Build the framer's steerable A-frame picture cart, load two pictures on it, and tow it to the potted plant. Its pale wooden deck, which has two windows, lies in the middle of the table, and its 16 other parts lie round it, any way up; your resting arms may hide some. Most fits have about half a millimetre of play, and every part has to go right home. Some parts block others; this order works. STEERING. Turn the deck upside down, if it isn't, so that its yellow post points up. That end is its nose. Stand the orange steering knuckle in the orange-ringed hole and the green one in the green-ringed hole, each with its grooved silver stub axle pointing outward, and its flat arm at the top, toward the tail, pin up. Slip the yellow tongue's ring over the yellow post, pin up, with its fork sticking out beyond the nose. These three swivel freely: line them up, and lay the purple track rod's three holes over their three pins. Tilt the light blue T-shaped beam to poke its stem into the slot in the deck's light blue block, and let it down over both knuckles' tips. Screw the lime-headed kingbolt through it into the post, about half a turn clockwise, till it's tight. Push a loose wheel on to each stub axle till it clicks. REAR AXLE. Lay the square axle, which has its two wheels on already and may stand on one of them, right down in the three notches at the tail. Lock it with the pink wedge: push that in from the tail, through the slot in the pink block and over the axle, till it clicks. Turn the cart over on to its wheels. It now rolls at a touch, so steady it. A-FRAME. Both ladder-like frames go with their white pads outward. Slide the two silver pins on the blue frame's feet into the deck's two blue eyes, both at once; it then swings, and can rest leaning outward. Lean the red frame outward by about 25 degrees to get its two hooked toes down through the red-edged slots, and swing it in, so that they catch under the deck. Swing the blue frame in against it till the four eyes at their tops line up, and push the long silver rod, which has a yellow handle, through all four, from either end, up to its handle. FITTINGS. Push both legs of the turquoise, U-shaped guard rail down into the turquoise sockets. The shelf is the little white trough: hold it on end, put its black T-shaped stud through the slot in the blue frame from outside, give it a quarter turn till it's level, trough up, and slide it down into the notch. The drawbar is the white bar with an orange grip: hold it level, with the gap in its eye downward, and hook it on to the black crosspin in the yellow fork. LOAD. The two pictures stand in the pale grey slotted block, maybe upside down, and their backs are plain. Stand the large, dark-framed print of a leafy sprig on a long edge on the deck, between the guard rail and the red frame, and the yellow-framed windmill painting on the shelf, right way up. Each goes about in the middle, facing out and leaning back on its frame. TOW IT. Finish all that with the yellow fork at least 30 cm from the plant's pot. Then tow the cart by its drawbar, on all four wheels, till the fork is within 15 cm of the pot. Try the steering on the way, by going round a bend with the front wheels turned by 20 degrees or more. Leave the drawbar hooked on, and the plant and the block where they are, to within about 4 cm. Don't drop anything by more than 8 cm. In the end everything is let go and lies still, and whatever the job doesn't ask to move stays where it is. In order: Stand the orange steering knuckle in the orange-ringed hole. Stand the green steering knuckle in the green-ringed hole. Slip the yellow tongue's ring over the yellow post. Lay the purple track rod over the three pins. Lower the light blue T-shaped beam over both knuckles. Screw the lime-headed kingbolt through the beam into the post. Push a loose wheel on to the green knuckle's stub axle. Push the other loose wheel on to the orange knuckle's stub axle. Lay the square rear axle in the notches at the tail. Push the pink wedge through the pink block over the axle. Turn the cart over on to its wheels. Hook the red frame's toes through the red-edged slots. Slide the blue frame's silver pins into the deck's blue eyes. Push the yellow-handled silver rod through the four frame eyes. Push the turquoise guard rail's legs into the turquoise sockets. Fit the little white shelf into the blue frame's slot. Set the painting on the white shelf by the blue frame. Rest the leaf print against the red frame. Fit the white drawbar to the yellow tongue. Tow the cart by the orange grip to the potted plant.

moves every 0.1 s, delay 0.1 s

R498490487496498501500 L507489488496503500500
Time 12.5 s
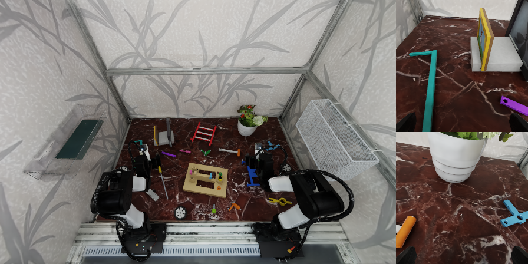C550 R580703378512542590598482495094 L423706377484542590599501517093

R496479475492497503500 L514478475492506500500
R495469463489495504500 L518467465489509500500
R495473457485495504500 L522472459485511500500
R494484453478494504500 L524485454478512500500
R494489451474494504500 L525489452475513500500
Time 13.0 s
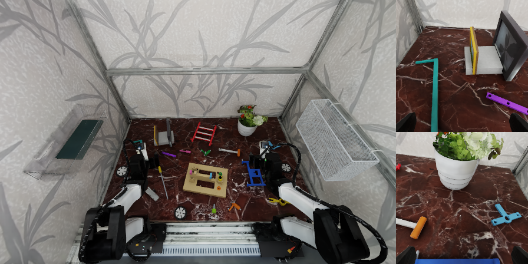C550 R580687368507545589599486499094 L427689367491545589599501510093

R493487445473493504500 L526484447474513500500
R494485440472493504500 L527480443474514501500
R494483436472493504500 L528478439473514501500
R495481434471493505500 L527477436473514501500
R495481433471493505500 L525477434472514501500
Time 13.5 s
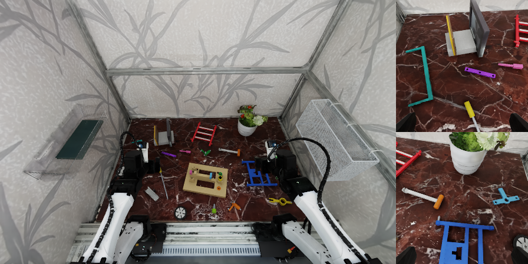C550 R577672351497563578599493510094 L437673350504562578600502494093

R495480432472493505500 L524476433473513501500
R496492447478495504500 L515488449479509501500
R498504463483497502500 L507501464484505501500
R499512477488499501500 L500511478488501501500
R500509486491500501500 L499508487493500500500
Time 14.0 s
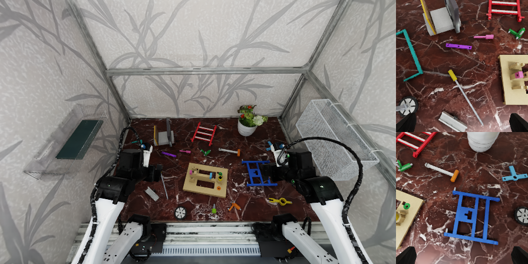C550 R576664336490575565599499517094 L443665336511575565598501482093

R500504492495500501500 L500502493497500500500
R499501495497500501500 L500499496
R500499497 L501498498
R500497499 L501497499
R500497500 L501496500
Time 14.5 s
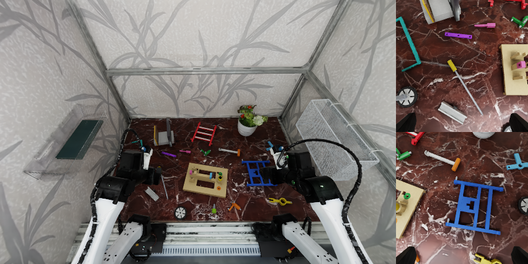C550 R576666334489579560599501517094 L442667333511579561598501482093

L501497501
L501497501
L501498501
hold
hold
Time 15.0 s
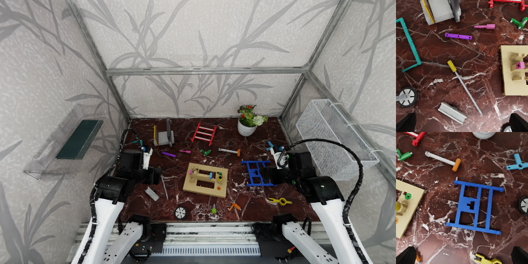C550 R576666334489579560599501517094 L442666333511578561598500482093

hold
R487518489493493495500
R474535478487486490500
R469548470482482487487
R476555468481485484487
R485550471483490484481
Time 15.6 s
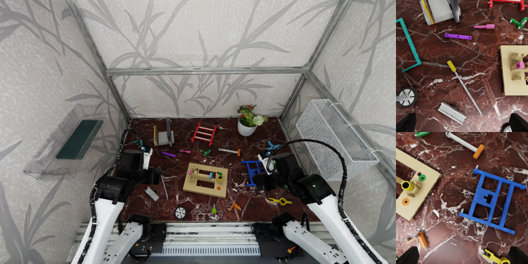C550 R564676326484587546593497537081 L442666333511578561598500482093

R486544474485490485488
R488540476487491486480
R488539477487491487486
R486541475487490487483
R484542474486488486490
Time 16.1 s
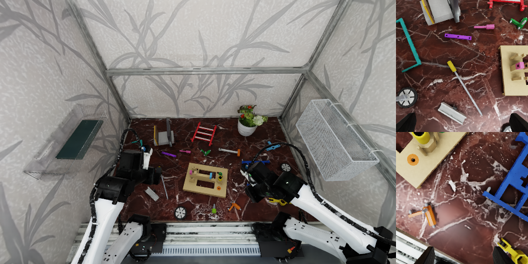C550 R555691317491596526584493554052 L442666333511578561598500482093

R477550468483484485494
R471557463481480483500
R480543471486486488500
R492524483492493494500
R501506494
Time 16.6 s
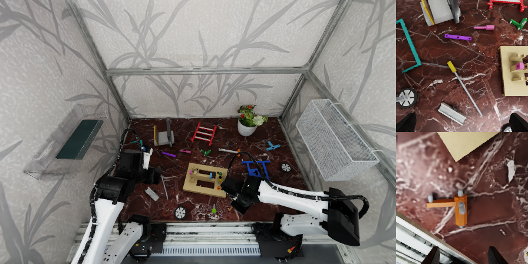C550 R545708306506600505568492572047 L443666334511578562598500482093

R505502496
R507503496
R508503495
R508503496
R507502496
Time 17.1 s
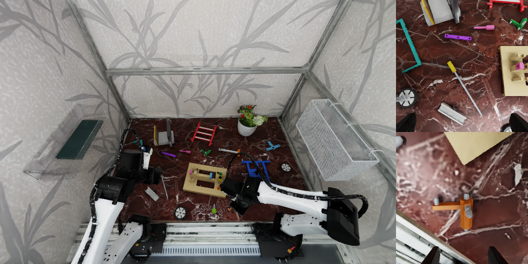C550 R544708306504600505569493572047 L443666334511578562598500482093

R505501497
R504501498
R503501499
R502500499
hold
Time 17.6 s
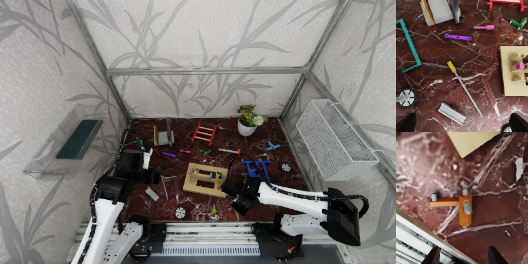C550 R545708305506600505569493572047 L443666334511578562598500482093

hold
hold
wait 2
R501510503499500502500
R502518504498500503500
R501517504498499504500
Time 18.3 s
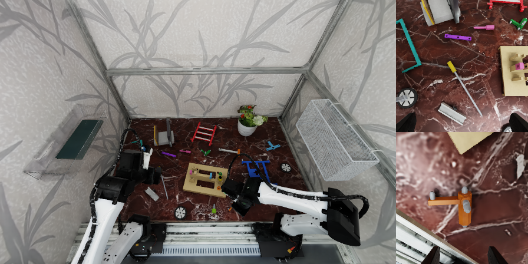C550 R547710305507600504569493572047 L443666334511578562598500482093

R495516504499498505500
R491514505500497506500
R492515504500497505500
R493514504499497504500
R493510504499497503500
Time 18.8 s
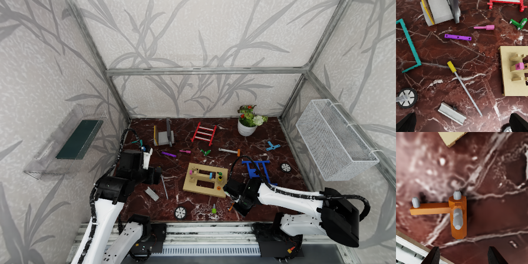C550 R549716306505600502570495571047 L443666334511578562598500482093

R493509504500497503500
R493510503500498503500
R495511502500498502500
R495510502500498502485
R495508502500498502485
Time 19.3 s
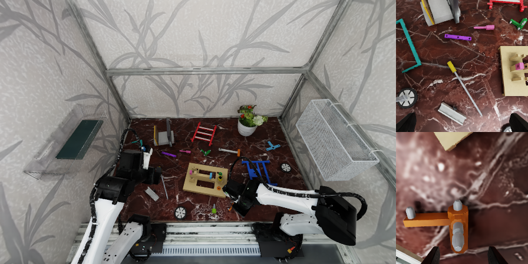C550 R548720306504600502569496572040 L443666334511578562598500482093

R495506502500498502491
R495504502
R496503501
R496503501
R496503501
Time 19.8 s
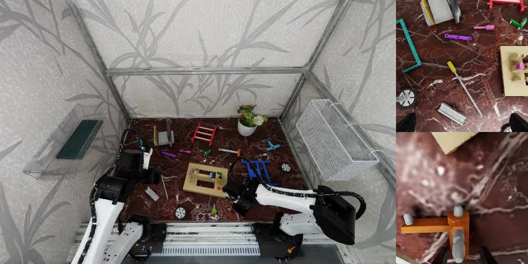C550 R548720307503600503569496572032 L443666334511578562598500482093

R497502501
R498501501
hold
hold
hold
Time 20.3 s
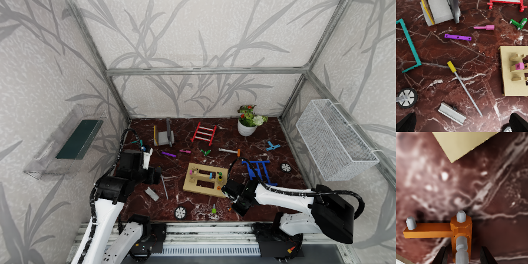C550 R547721307502600502568497573032 L443666334511578562598500482093

hold
R500500500500500500492
R501500500500500500492
R500500500500500500484
R500500499500500500485
R500500499500500500488
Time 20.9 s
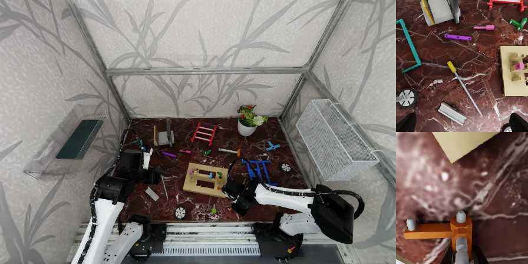C550 R547721307502600502568497573016 L443666334511578562598500482093

R500500499500500500490
R500500500500501500494
R500500500500501500494
R500500500500501500494
hold
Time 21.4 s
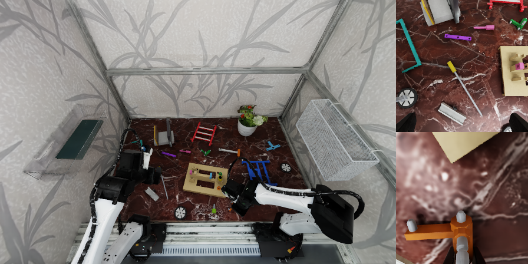C550 R547721307502600502568497573015 L443666334511578562598500482093

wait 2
R500487500 L525504503493509493500
R500473500 L550507505487518486500
R493454508504503505490 L560508507485522483486
R484440517508506510490 L557507506485520483486
R477435526513510515490 L550502505488518484480
R474437530515513518490 L548498504491517484487
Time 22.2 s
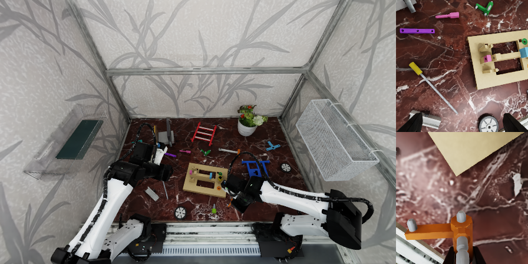C550 R542706311492599509571500570015 L460671336535585539590480462074

R470444536517516521490 L546496504492516484479
R465448542520519524490 L544498503491516485486
R459457548523520528490 L543498504491516486479
R453462553526521531490 L542498504491516486486
R449476557528522534490 L546498504490518485482
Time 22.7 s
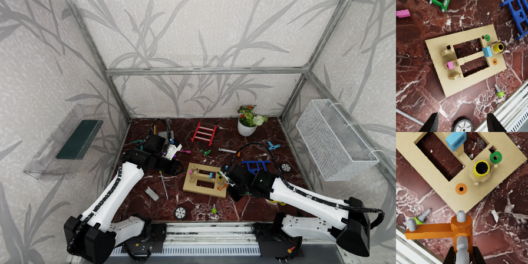C550 R530691324471590532583507555015 L476673339554582520577461450040

R449490558529522535490 L549498503489519484489
R461491544522516527490 L561500504486524481494
R470482532517511521490 L570501504484528477500
R477469523514507517490 L553498502488521482500
R484472516511504512490 L530495497493513487500
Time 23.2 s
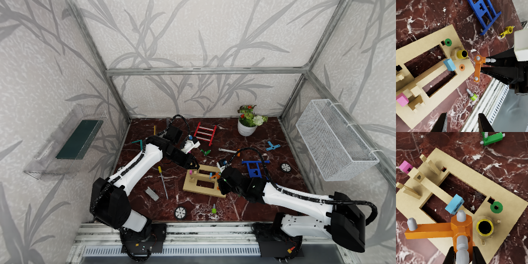C550 R521695335461576552589517543015 L496676342569572492556440443030

R490480511508503508490 L510489493498506492500
R493483508506502506490 L504488495499503494500
R494486506505502505490 L503491496499503496500
R496489504503501503490 L502492497500502496500
R498492502 L501494497500502497500
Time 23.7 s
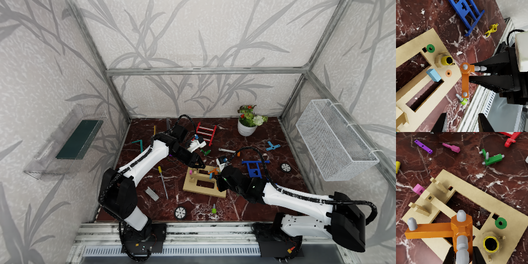C550 R518690338457569559589520542015 L501675342574566485546434441030

R499495501 L499498497
R499496501 L499499498
R499497501 L499500498
R499497501
R499497500
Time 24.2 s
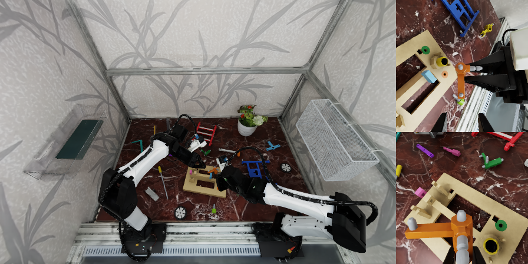C550 R518690338457568559589520541015 L501675341575565483544433440030

R499498500
hold
hold
hold
hold
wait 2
